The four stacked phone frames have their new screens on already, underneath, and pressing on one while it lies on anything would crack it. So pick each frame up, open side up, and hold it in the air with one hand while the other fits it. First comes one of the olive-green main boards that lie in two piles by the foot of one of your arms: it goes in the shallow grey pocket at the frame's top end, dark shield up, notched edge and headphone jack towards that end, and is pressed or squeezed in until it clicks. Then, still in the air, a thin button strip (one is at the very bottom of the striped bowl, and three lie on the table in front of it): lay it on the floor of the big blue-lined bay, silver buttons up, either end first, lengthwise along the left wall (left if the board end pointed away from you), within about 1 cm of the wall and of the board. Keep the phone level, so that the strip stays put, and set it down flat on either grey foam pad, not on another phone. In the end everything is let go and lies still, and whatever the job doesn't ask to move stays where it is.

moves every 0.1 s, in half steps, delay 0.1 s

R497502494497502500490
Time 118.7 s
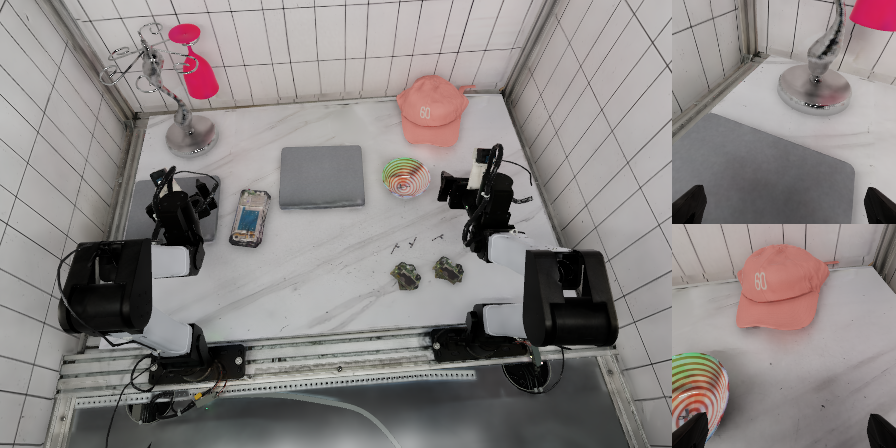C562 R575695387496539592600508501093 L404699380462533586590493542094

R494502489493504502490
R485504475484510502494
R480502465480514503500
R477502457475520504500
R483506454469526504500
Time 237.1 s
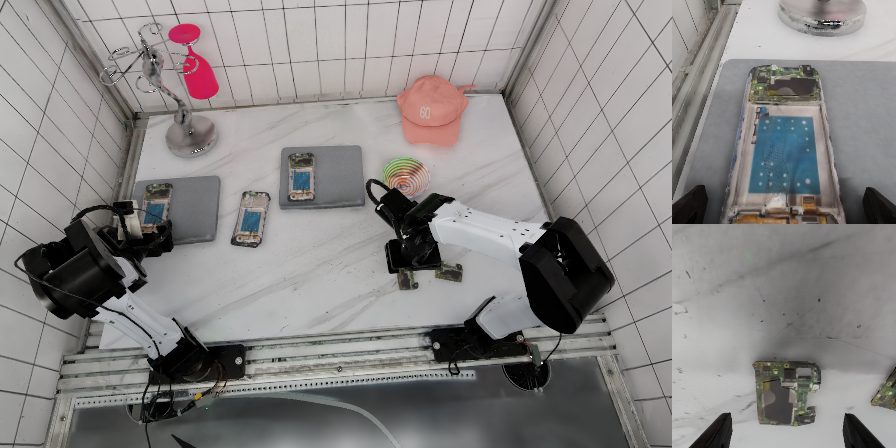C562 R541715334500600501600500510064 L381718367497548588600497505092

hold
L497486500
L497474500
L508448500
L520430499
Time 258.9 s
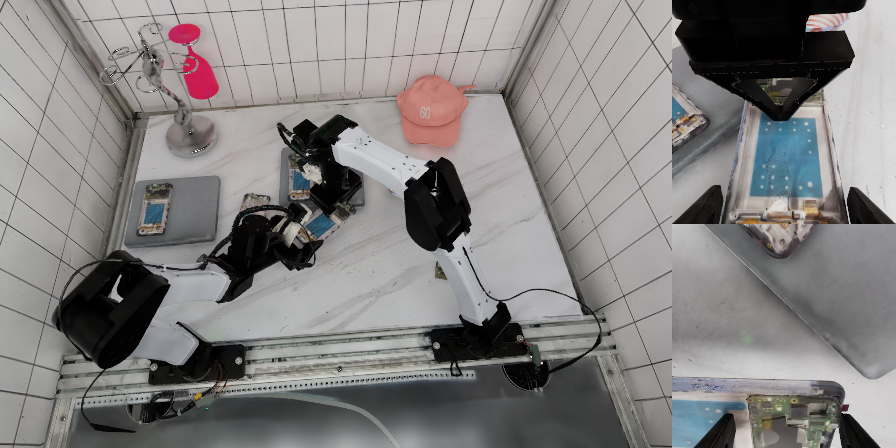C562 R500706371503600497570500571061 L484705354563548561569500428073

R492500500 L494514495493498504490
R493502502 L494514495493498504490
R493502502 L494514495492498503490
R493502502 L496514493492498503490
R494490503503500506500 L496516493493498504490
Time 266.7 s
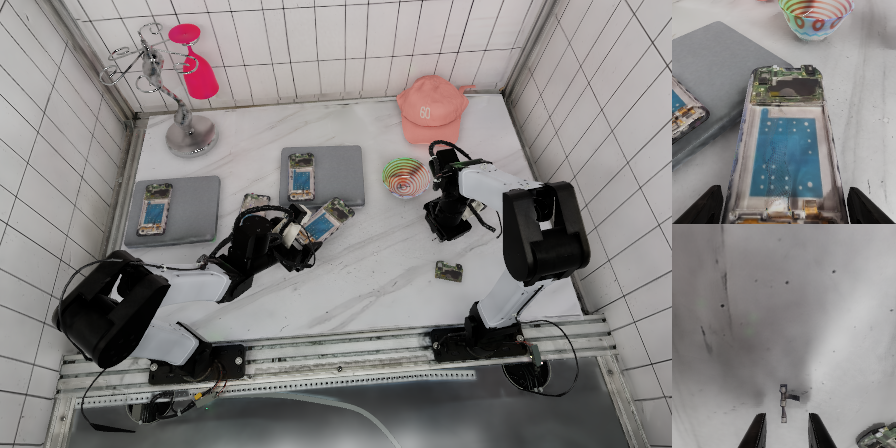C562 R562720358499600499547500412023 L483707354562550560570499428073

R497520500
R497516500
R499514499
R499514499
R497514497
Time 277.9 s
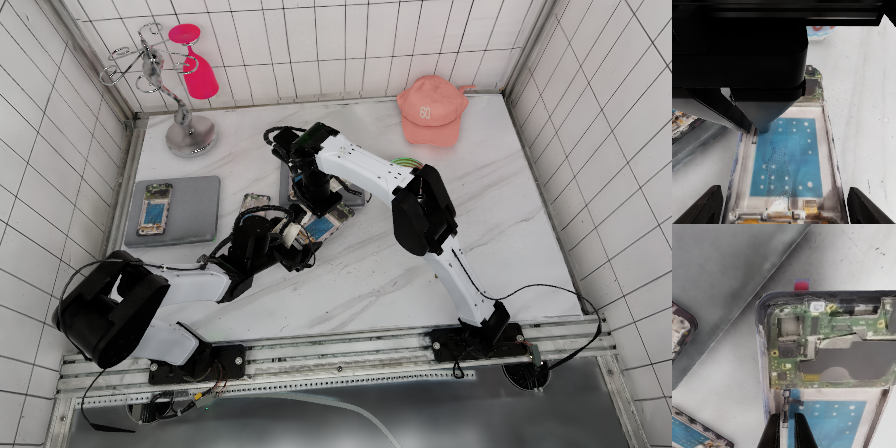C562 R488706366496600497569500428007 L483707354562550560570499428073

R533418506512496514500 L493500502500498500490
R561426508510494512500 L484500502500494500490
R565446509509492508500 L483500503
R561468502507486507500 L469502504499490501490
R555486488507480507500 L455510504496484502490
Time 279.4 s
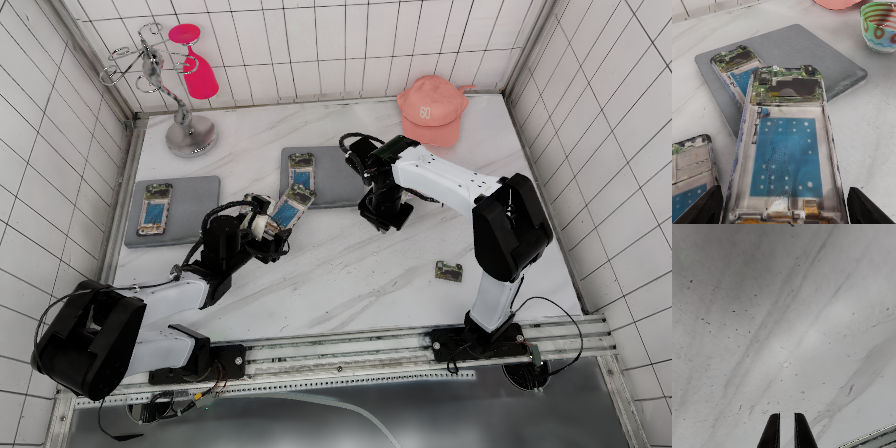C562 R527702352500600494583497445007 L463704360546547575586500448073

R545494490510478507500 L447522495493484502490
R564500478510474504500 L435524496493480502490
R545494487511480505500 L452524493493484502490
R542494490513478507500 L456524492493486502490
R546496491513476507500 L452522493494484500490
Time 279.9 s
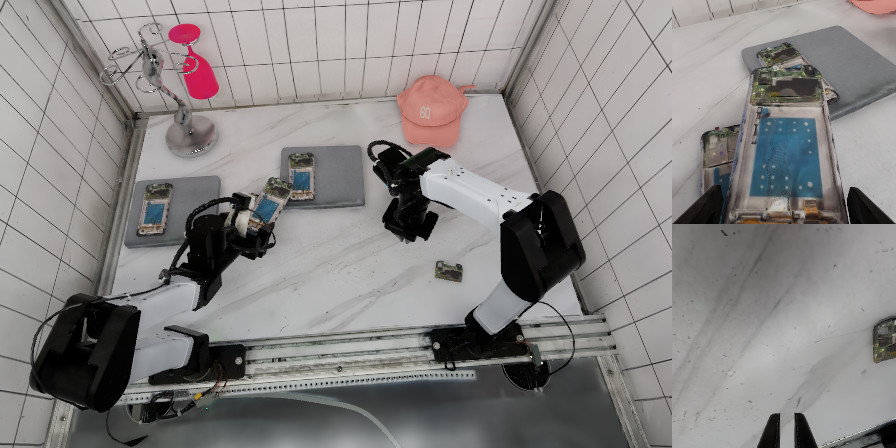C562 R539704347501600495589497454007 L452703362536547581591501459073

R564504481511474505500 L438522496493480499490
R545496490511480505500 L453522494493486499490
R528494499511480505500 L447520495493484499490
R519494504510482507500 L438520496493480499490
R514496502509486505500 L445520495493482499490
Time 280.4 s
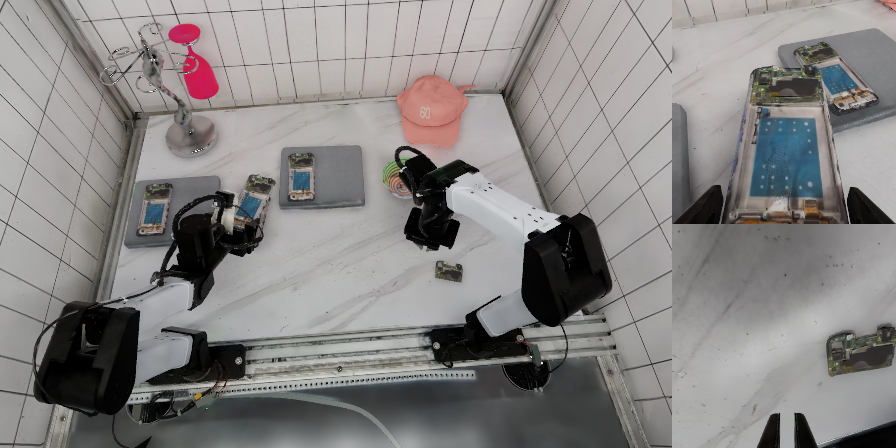C562 R550705342501600496593497463007 L440703364524547585596500473073

R520496499509486505500 L440520496494480500490
R521496498509486505500 L435520496496478499490
R517496499509488505500 L446520496496482499490
R518496501510488504500 L438518499496478499490
R520496499510486504500 L435518502496478499490
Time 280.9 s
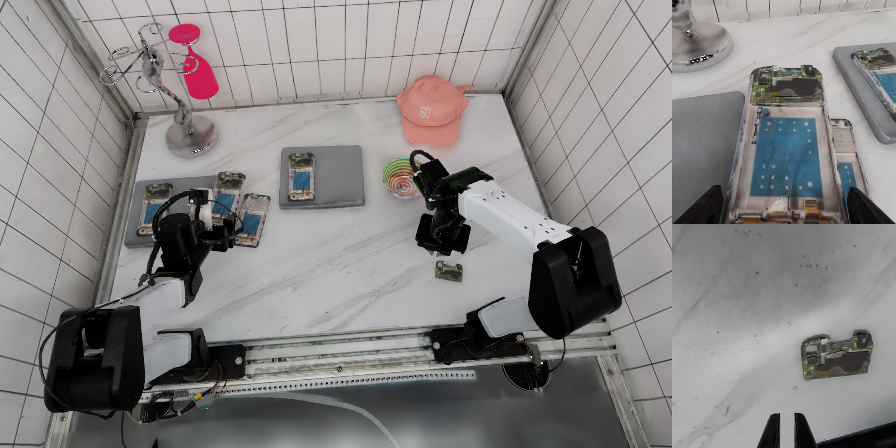C562 R555706340501600496594498467007 L428703365511547588599500487073

R516496501510488504500 L446518502496482499490
R517498502510488504500 L435514508497478497490
R517500502509488505500 L433506513501476499490
R513500504509490505500 L444502516501480499490
R513500504510490504500 L451512514504482498490
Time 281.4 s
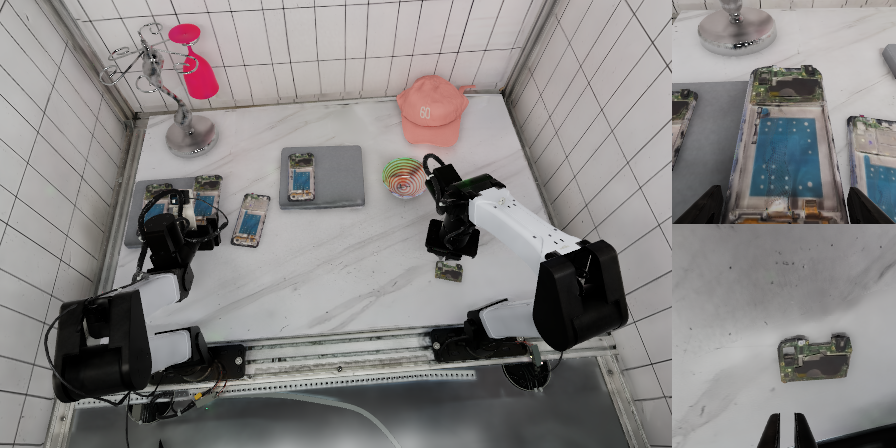C562 R561708337501600496596498471007 L414706366496549587600500504073

R511502505511488505500 L458524513504486498490
R511502505511490505500 L466526510501488499490
R514502505510490504500 L479524505503492500490
R516502507510488504500 L490516505506496500490
R512500508510490504500 L493516502
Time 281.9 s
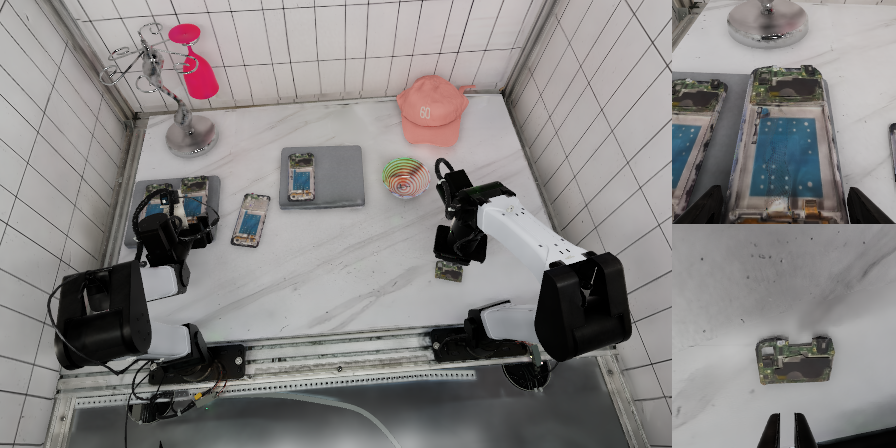C562 R565710335501600496597498475007 L409710369491549587599499510073

R505504510510492504500 L496522496
R499510513511492505500 L497526494
R498514514511494505500 L500532492
R498512514511496505500 L500536489
R494506519511496505500 L500528489
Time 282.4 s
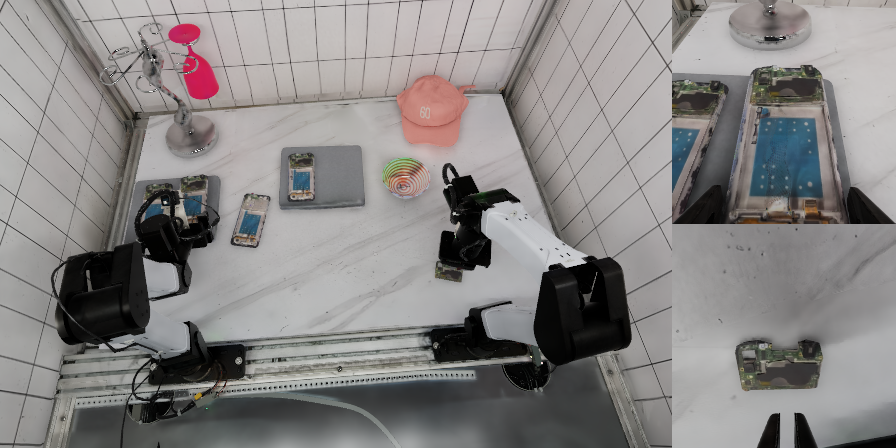C562 R567713334501600496597498477007 L408713369491548587599499511073

R495506520511496505500 L500524489
R495508517511496505500 L500526489
R496510516510496504500 L501528487
R493506516510496504500 L501524487
R492500520510498504500 L501516487
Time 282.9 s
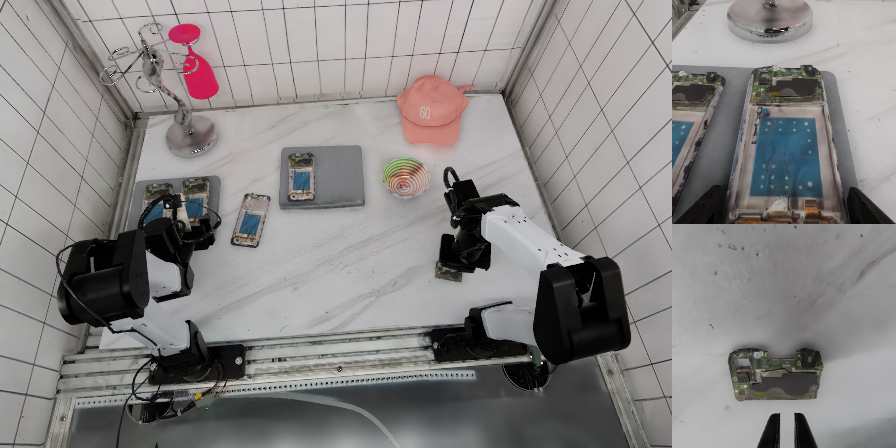C562 R568715334501600497598498478007 L408715370491547588599499511073

R494496519510498504500 L500514489
R493496516509498505500 L500516486
R493496516507498504500 L501518484
R492496514507498504500 L502518486
R493496513507498504500 L503512491
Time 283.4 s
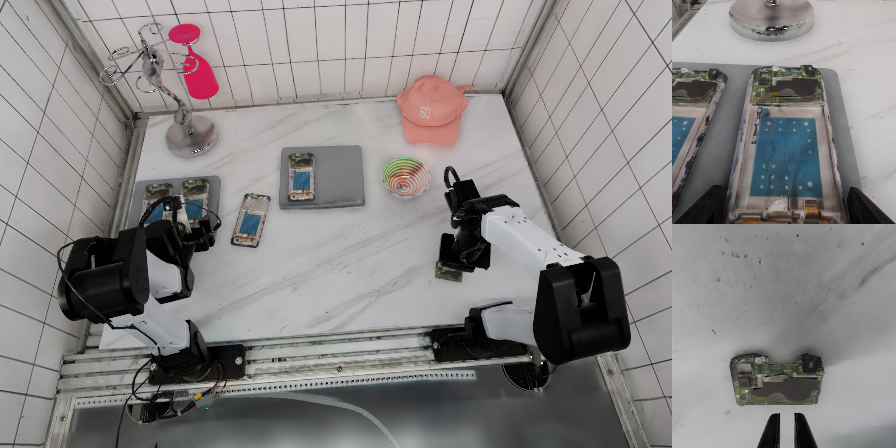C562 R568715335500600498598499478007 L408717368490548587599499512073

R493496510506498503500 L501504499
R495496506
R494496503
R496498502
hold
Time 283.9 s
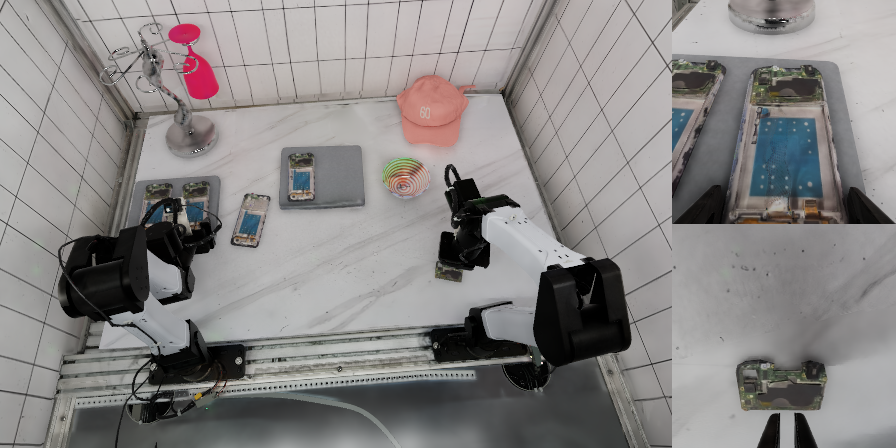C562 R567715336500600501598500479007 L408717368490548587599499512073

hold
hold
R499498499499500501540 L500500500500500500521
R500498500500500500540 L500500500500500500521
R500498500500500500540 L500500500500500500519
R500500500500500500536 L501504499
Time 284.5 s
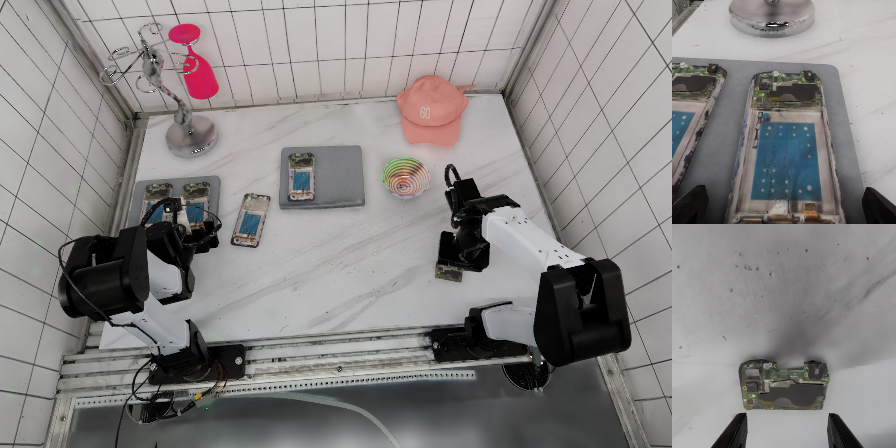C562 R567715336499600501598501479055 L408716368490547588599499512092

R500500500500500500528 L501506496
R500500500500500500510 L501506496
L501506496
L500506497
L501506496
L503506497
L500506497
L500498497
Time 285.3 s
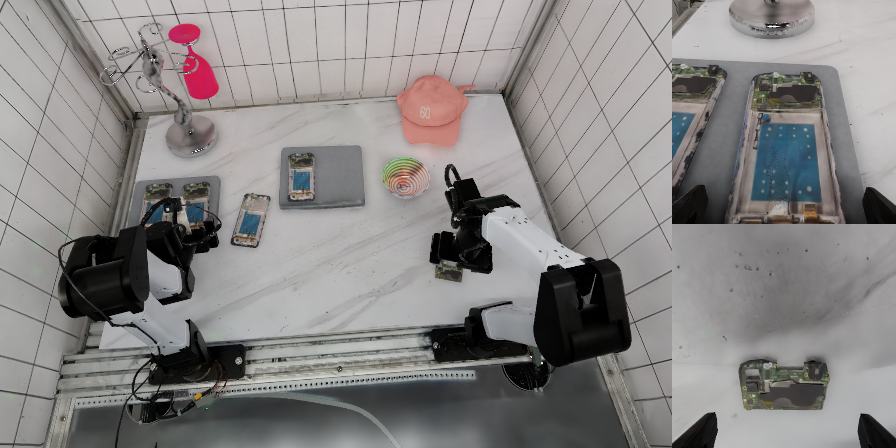C562 R567715336499600501598501479082 L408716368490547588599499512092

L501490499
L500472500
L500452503
L524444501501506501500
L548448496500512500500
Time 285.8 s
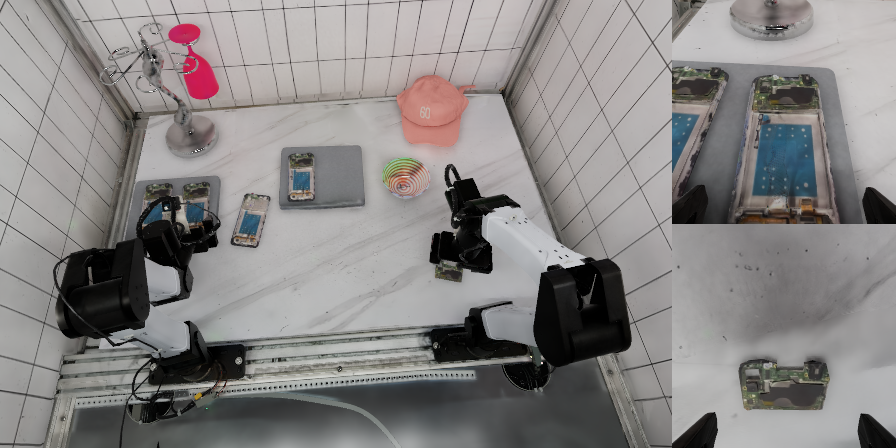C562 R567715336499600501598501479082 L408711368490547588599499512092

R500504500 L573474489494516500500
R497510500 L584498483492518500500
R497516500 L580514479489516500500
R497522500 L577516476490512502500
R500526497 L573508478494512503500
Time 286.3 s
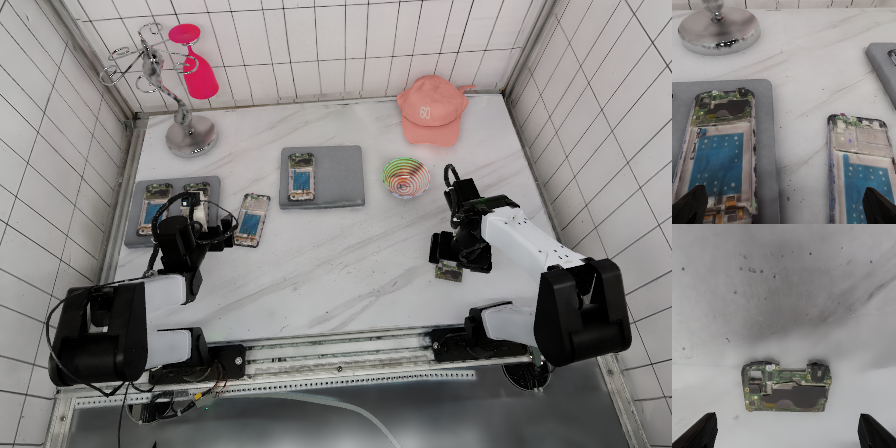C562 R567716336499600502598502479082 L426708365505549587600498495092

R500528497 L566504482499510501500
R500524497 L541502486
R500522497 L528506491500500503500
R500520497 L524506495501500501500
R500522494 L523508496501502501500
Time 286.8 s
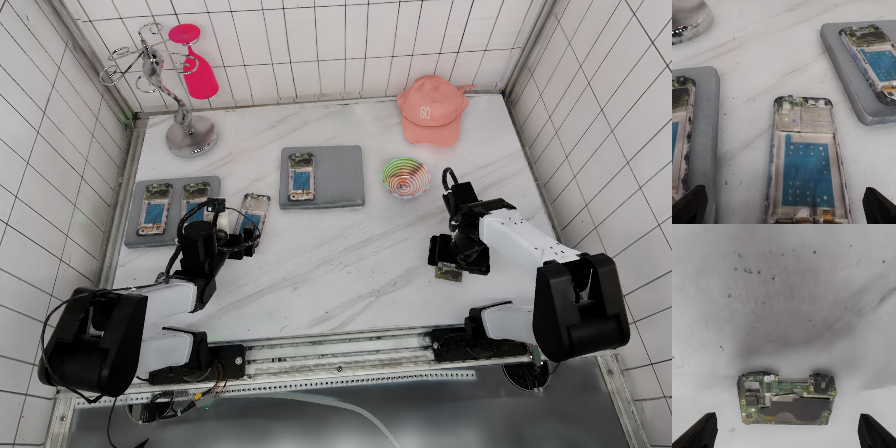C562 R567718336499600502598501480082 L438710362512551585599499487092

R500520494 L520510497
R500520494 L517504499504500501500
R500516494 L511496502507498501500
R500516494 L503498506507498501500
R500516494 L499502507507496501500
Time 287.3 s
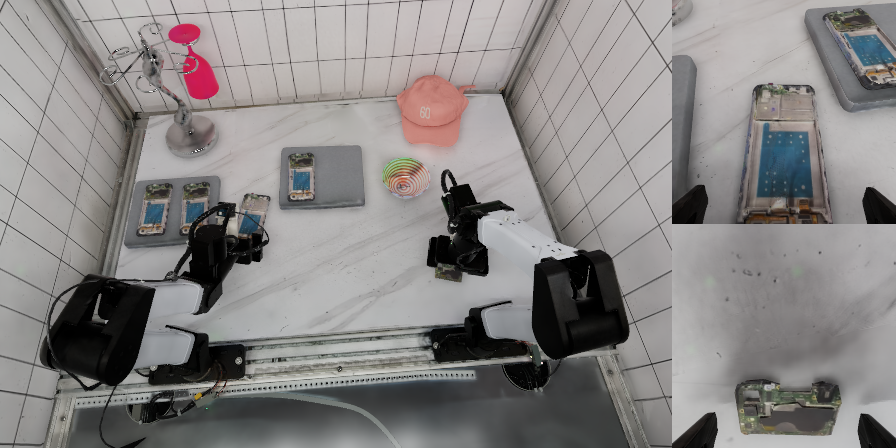C562 R566720336499600502598501480082 L442713361514553584599499484092

R501518493 L497508506506496500500
R501518493 L497506506507498501500
R501516493 L499496507508498500500
R501512493 L499488510508498500500
R501510493 L499484510508498500500
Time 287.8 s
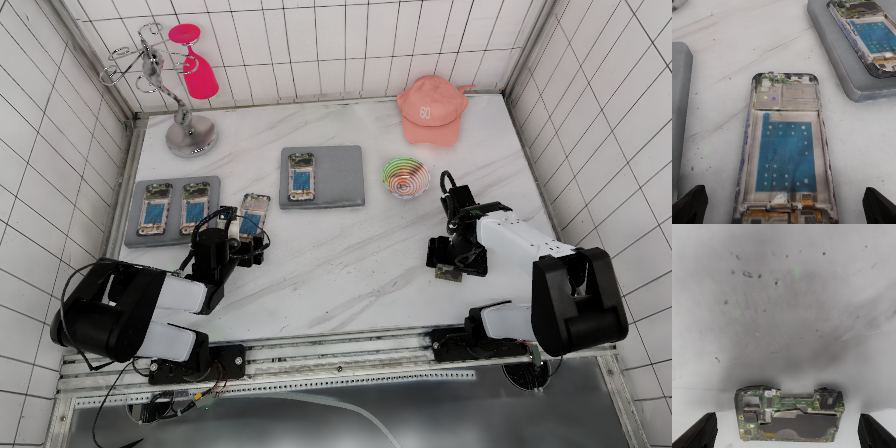C562 R566721337499600502598502480082 L441716361514553584599499485092

R503510491 L500486508507498501500
R503510491 L499488507507498501500
R501510493 L499488507507498501500
R501506496 L500490506
L500494503
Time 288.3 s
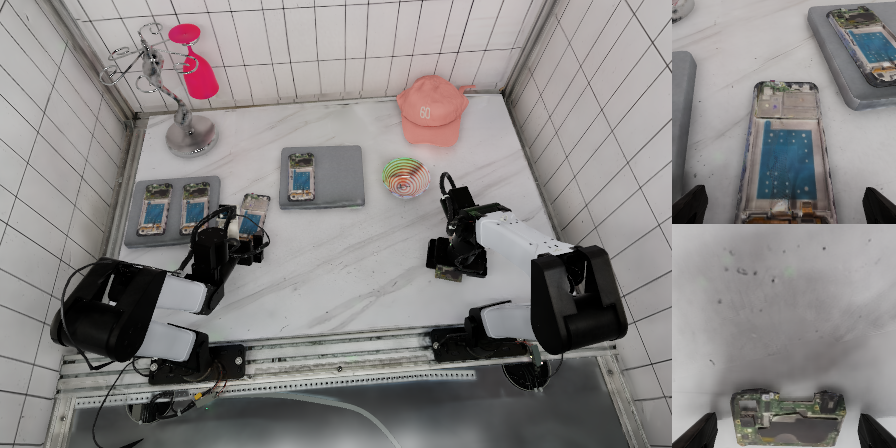C562 R566722336499600501598501479082 L441715362513551585599499486092

hold
hold
hold
hold
L501514499
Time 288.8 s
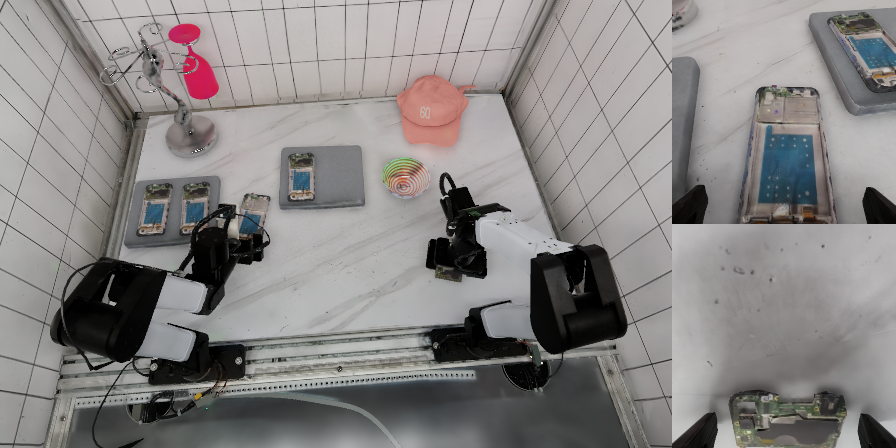C562 R566722336499600501598501479082 L441714362512550586599499486092

L503522497
L503522497
L501512501501500501500
L502504507
L500508506
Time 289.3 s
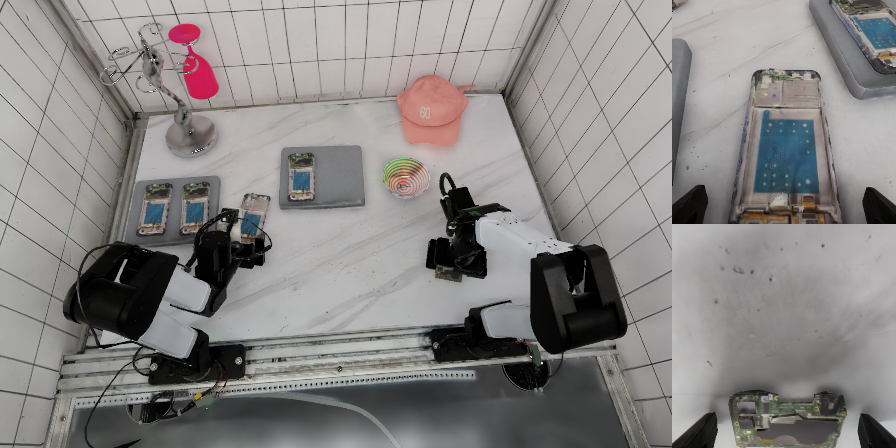C562 R566722336499600501598501479082 L441719361512552585599500486092

L500512503
L500504503
L502502504
L502504504
L500506503
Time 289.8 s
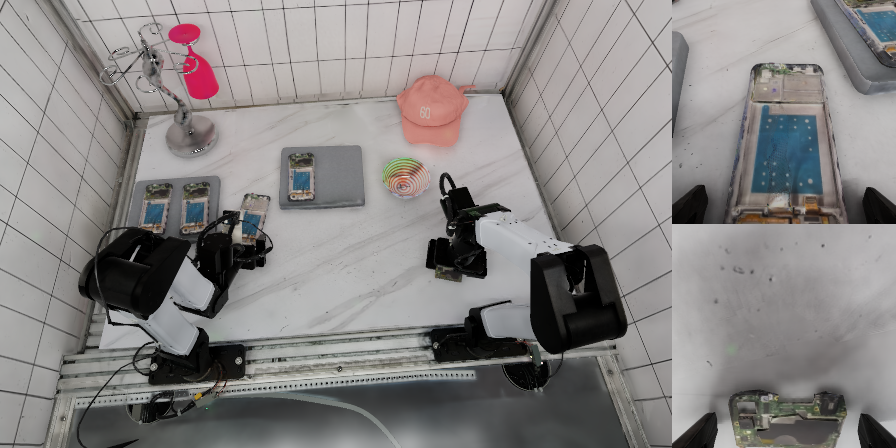C562 R566722336499600501598501479082 L442722361512552585599500486092

hold
hold
hold
hold
hold
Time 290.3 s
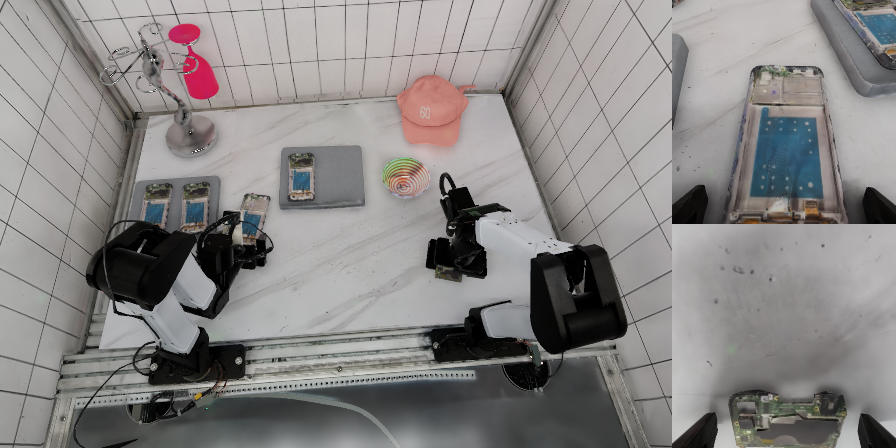C562 R566722336499600501598501479082 L442722362512550586599500486092

hold
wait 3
R500500500500500500460 L501500499499502499460
R500500500500500500460 L501500499499502499460
R500500500500500500460 L501500499499500499460
R500500500500500500460 L501500499500500500460
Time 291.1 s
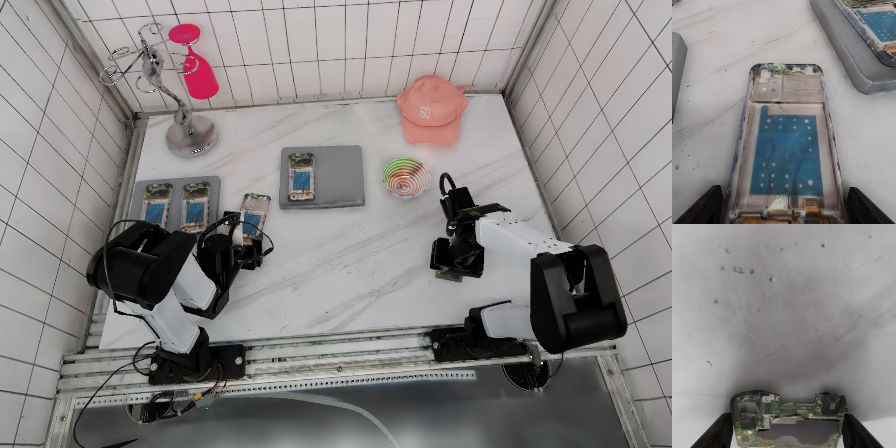C562 R566722336499600501598501479063 L442722362512551585599500486073

R500500500500500500460 L501500499500500500460
R500500500500500500460 L500500500500500500460
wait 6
R500486500 L500494500
R500470500 L500490500
R493442504 L500476500
R485416513 L500466500
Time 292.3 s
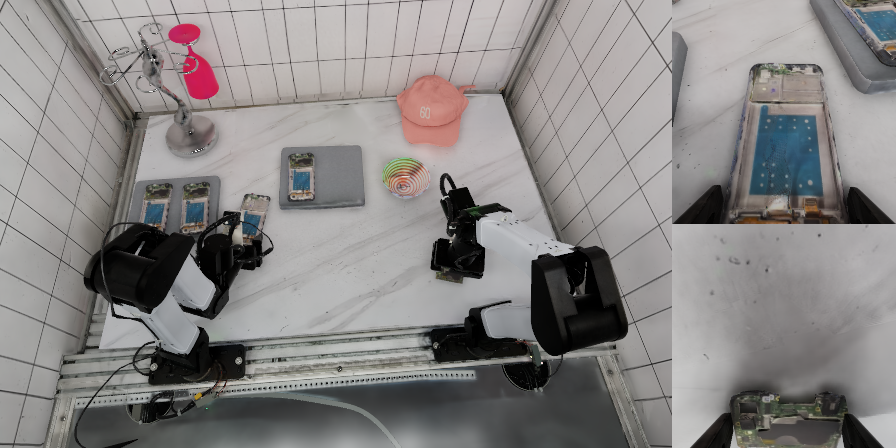C562 R567720335499600500598501479063 L442722361512552585599501486073

R485428513 L502468504
R469438509 L506468503
R456448506494502500490 L510470498
R448448514494504500490 L513458504
R437458526497506500490 L527452503501500499490
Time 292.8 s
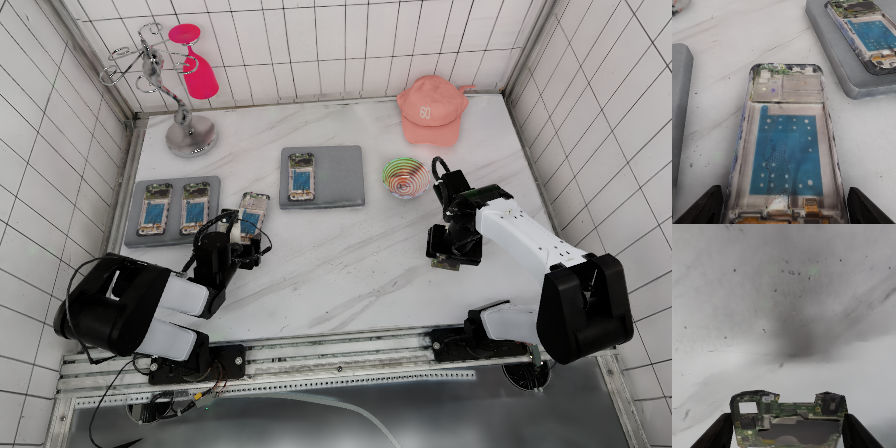C562 R559708339498600502598502482063 L443715360514551585599501484073

R430470528496508499490 L537460496
R422478528496508499490 L545466487497500500490
R441482525499510499490 L528472493
R441482527500512500490 L531478493501494499490
R434482529500510500490 L544482489501492499490
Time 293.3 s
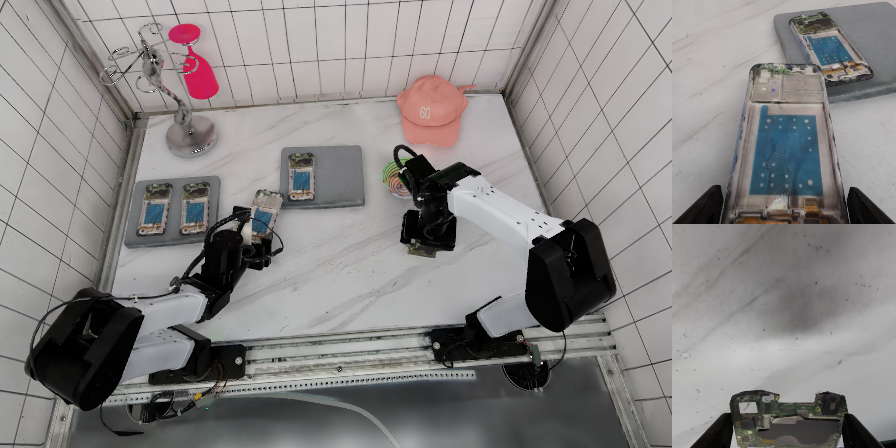C562 R546704344499600500598501481063 L451710356517553583598501480073

R419480537500508500490 L565478484506496497490
R436484530500508500490 L547472497507492496490
R439482527500508500490 L542472499508488494490
R436482528499508499490 L548476496507488496490
R420480532499506499490 L565478487507492496490
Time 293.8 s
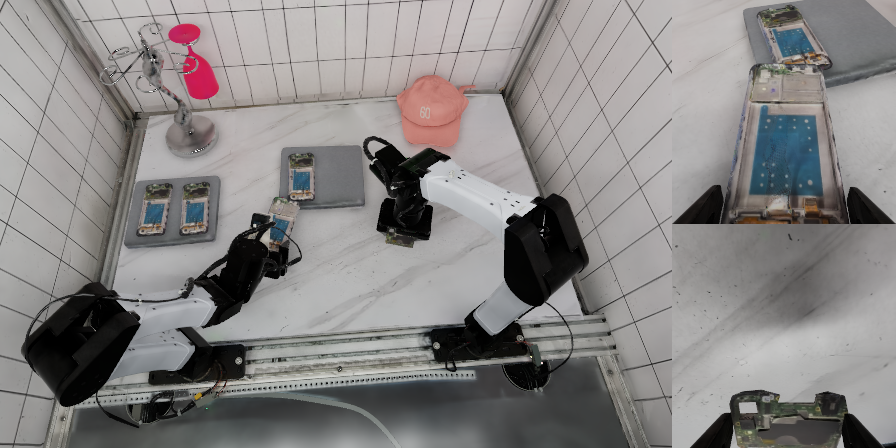C562 R533701350499600500598501479063 L463710350520554582597501475073

R437486526 L548478496507492496490
R440486523499506499490 L547476497507488496490
R438486522497506497490 L552478494507490496490
R422484531497506497490 L567478487507492496490
R438488522 L551480493507492496490
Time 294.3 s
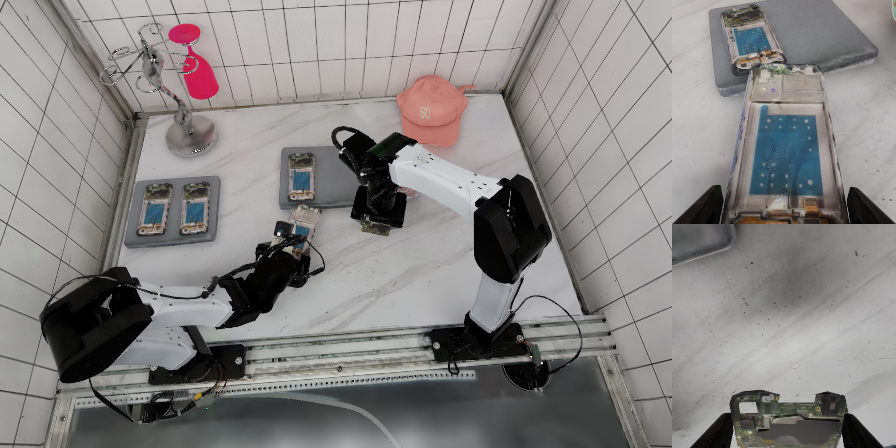C562 R518699357498600500597502478063 L477710345524554581596502471073

R445490517497506497490 L545480493507490496490
R455490513496506496490 L544480494507488496490
R451490517497504497490 L549482491507490496490
R454492514 L545482493507492496490
R472496504496504496490 L524484501507490496490
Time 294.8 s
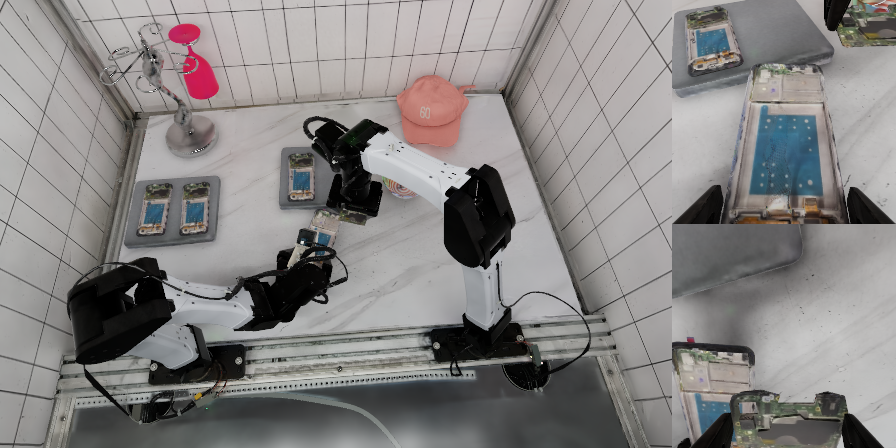C562 R507697362497600500597503476063 L488709341526553581595501469073

R482504502496504496490 L519484504506490497490
R487512499496502496490 L519484504506490497490
R486516500 L523484502506492497490
R483516503 L523484502506494497490
R482514505 L519486504507494498490
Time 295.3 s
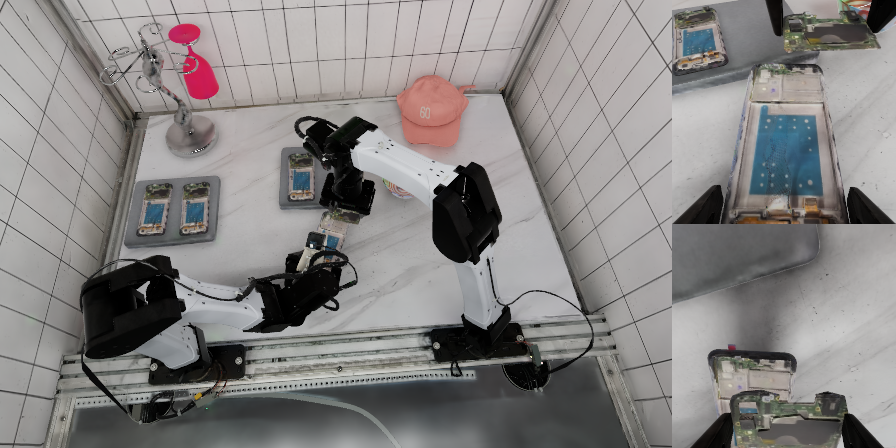C562 R505698362499600498597501475063 L491709340526553581595500470073

R482512505 L519484504507492498490
R480512506 L520484502507492498490
R480510506 L516484504506492497490
R482506508 L509484508506492497490
R485504508 L503486508507492498490
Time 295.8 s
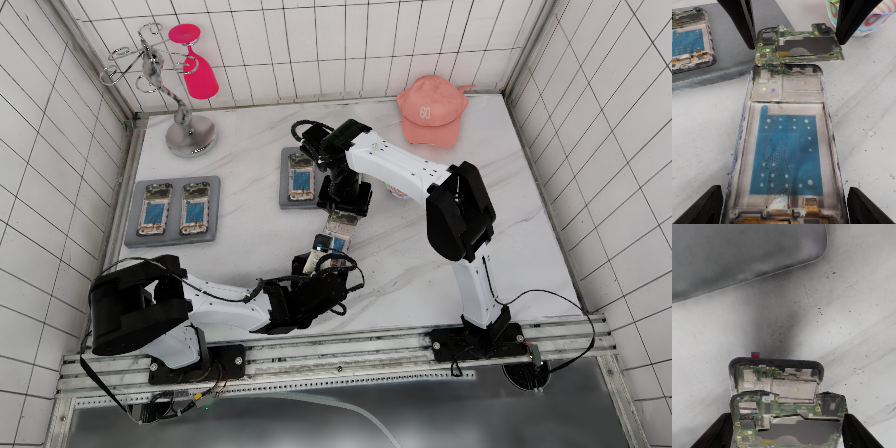C562 R504700362500600497597500475063 L494709338526553581595500469073

R486502506 L502486510507492498490
R486502506 L502486510507492498490
R486502506 L503486508507494498490
R490502505 L503488508504494498490
R494502503 L503492506
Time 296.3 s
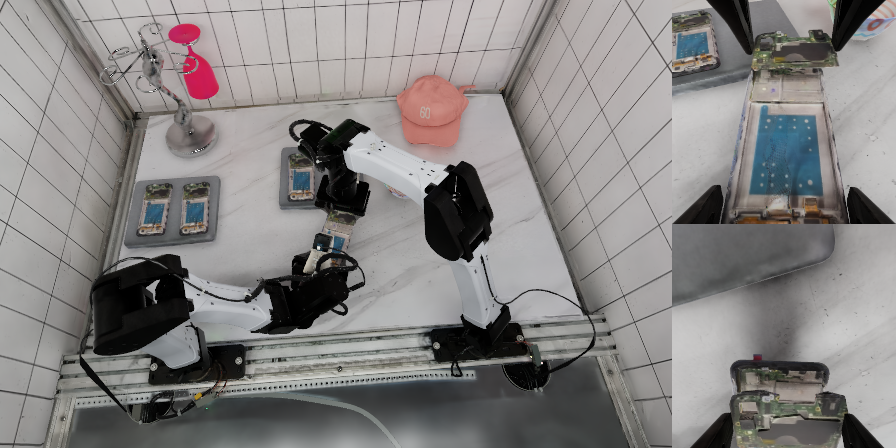C562 R502701363499600498597500475063 L494707339525551582596500471073

L502496504
hold
hold
hold
hold
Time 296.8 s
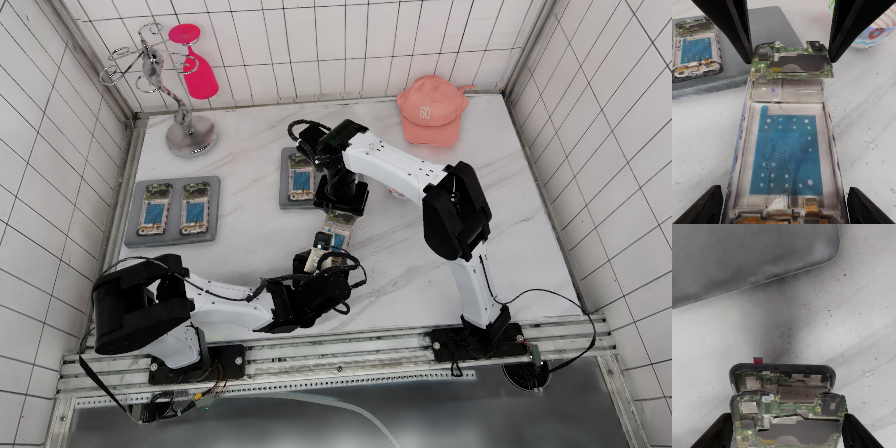C562 R502701363499600498597501475063 L494707340524551583596500473073

R500502500503502500490
R499504499
R499506499506502500490
R501510496
R504512496
R506510497506500497490
R507508501506500497490
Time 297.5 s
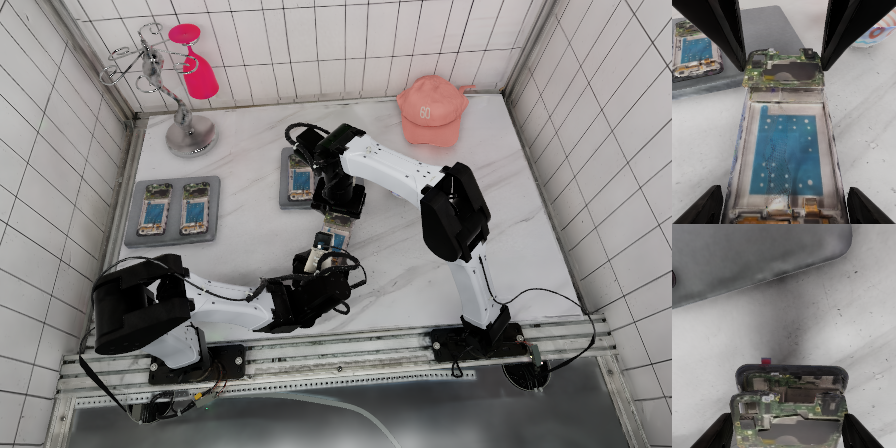C562 R500702363498600500597502474063 L494707340523551583596500473073

R508508500
R510502501
R510500501
R510500498
R511498500
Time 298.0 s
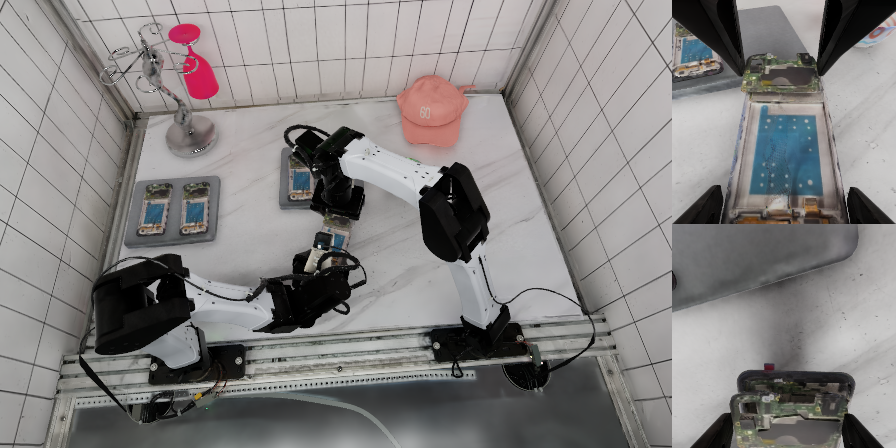C562 R500703363498600501597502474063 L494707340523551583596500473073

R510498498
R510496498
R507494498
R504492498
R501490501
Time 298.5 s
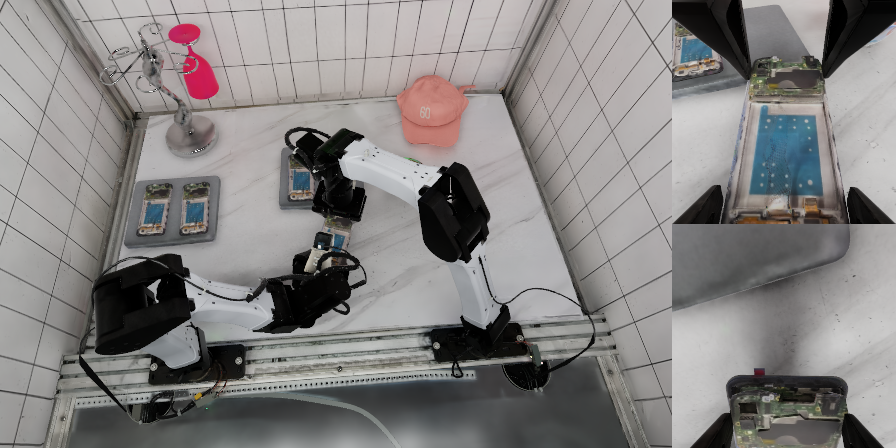C562 R501705362500600501597500474063 L495707340524551583596500472073

R499490501
R499492501
R500494500
hold
hold
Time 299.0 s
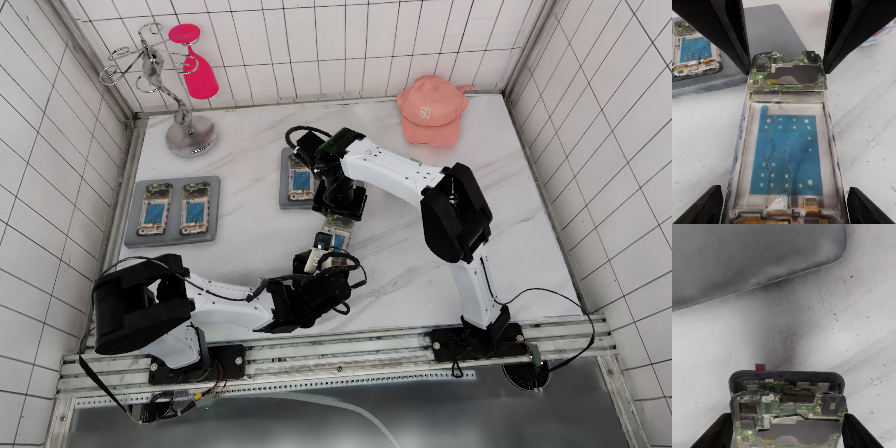C562 R501703363500600502597501474063 L495707340524551583596500472073

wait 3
R500506500
R500510500
R500512500499500499490
R500512500
R500512500
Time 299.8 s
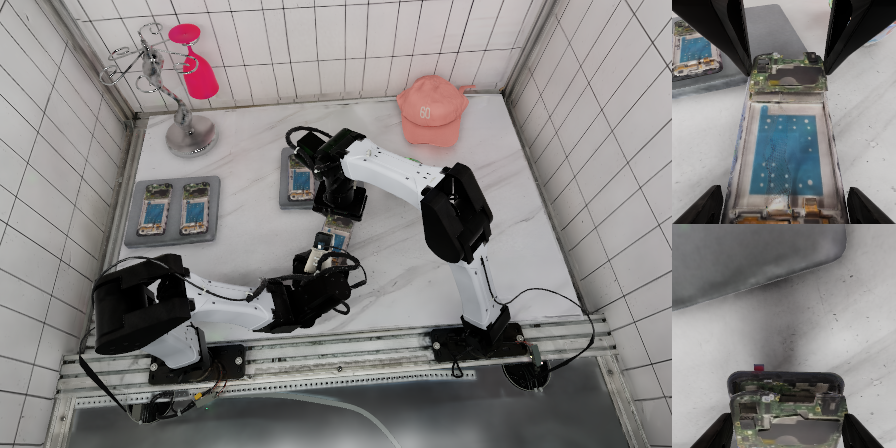C562 R501704362500600502597501474063 L495707340524551583596500472073

R500514500497500497490
R500514500
R500512500
R500512500
R500512500
R500512500
R500512500
R500512500
R500510500
R500508500
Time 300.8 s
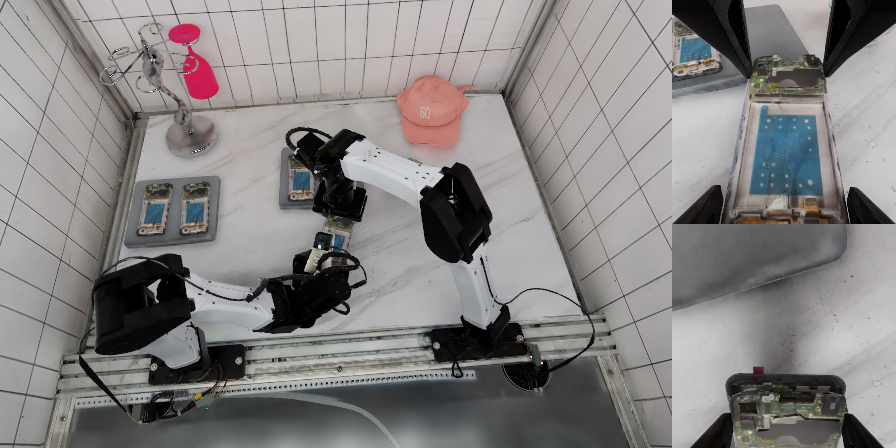C562 R501705362500600501597500474063 L495707340524551583596500472073

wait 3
R500506500
R500508500
R500510500499500499490
R500512500
R501514499
R501512499499500499490
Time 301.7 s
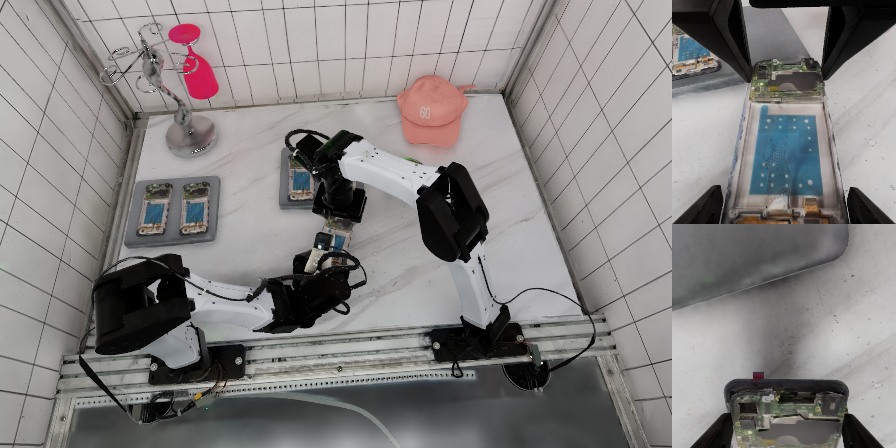C562 R501706362502600500597498474063 L495707339524551582596500472073

R500508500
R500506500
R500506500
R500506500
R500506500
R500506500
R500506500
R500506500
R501506499
R501506499
R501504499
R501504499
R500500500
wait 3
R500500500500500500514
R500500500500500500511
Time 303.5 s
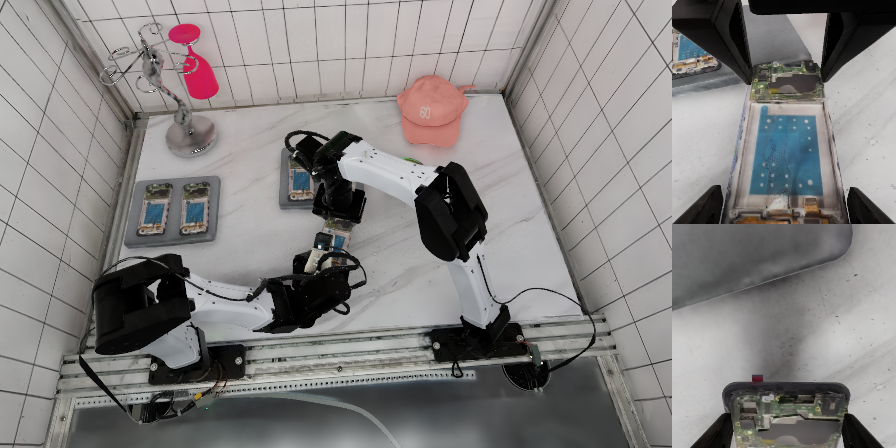C562 R501707362501600500597499474063 L495707339524552582596500472073

R500500500500500500510
hold
L501496501
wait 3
R500484500
R500470500501500501500
R501442501503500503500
R504418501504498504500
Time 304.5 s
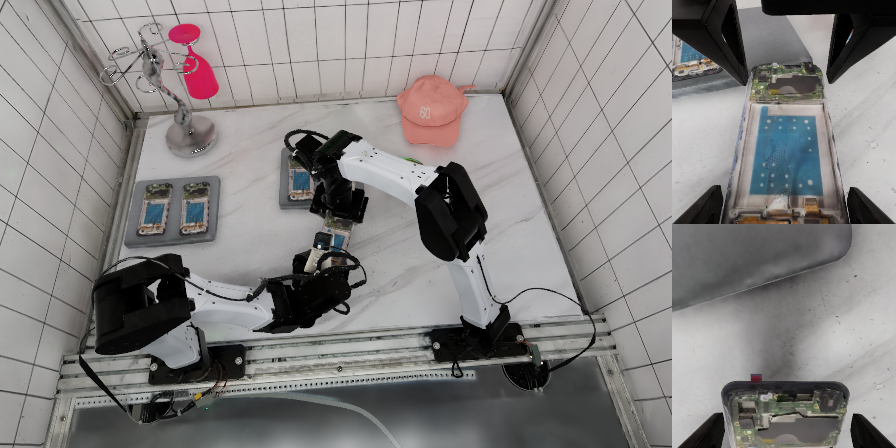C562 R501705363501600500597499474073 L495706340523549584596499473073

R529424519503486503500 L500506494
R555436535501474501500 L497512492495504506490
R563454535500472500500 L497514492495504506490
R571460542501466501500 L497514492495504506490
R566464543502458504500 L498512493496504504490
